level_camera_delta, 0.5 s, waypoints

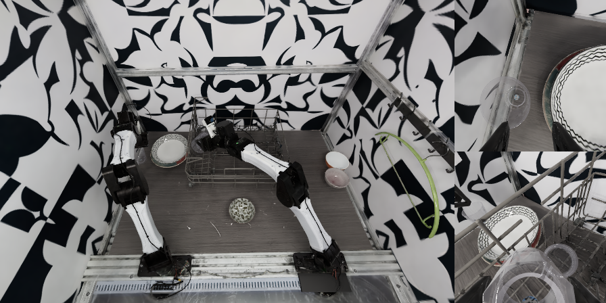R -114 688 634, -72 43 55, 67 20 72, 68. L -441 730 640, -21 85 49, 96 9 26, 40. Camera 888, 0 78 63, 100 0 0

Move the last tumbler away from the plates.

R498514487495499497460 L494526504499499499499
